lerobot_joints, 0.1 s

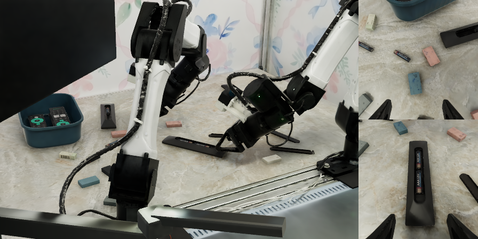R joints 68 81 22 16 27 23, 189 -41 40, 66 42 -63, 55 -84 1, 65. L joints -45 121 96 -70 -40 -99, 346 106 89, 40 50 -77, 78 -62 1, 60. Camera -829 658 639, 80 -44 -40, -48 -88 1
{"right_j1.pos": 68.1, "right_j2.pos": 81.5, "right_j3.pos": 21.8, "right_j4.pos": 15.6, "right_j5.pos": 26.9, "right_j6.pos": 23.0, "right_grip.pos": 72, "left_j1.pos": -45.0, "left_j2.pos": 120.7, "left_j3.pos": 95.9, "left_j4.pos": -70.2, "left_j5.pos": -39.6, "left_j6.pos": -99.3, "left_grip.pos": 66}

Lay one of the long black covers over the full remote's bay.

{"right_j1.pos": 65.5, "right_j2.pos": 70.6, "right_j3.pos": 23.9, "right_j4.pos": -0.9, "right_j5.pos": 21.7, "right_j6.pos": 21.4, "right_grip.pos": 72, "left_j1.pos": -45.0, "left_j2.pos": 120.7, "left_j3.pos": 95.9, "left_j4.pos": -70.2, "left_j5.pos": -39.6, "left_j6.pos": -99.3, "left_grip.pos": 67}
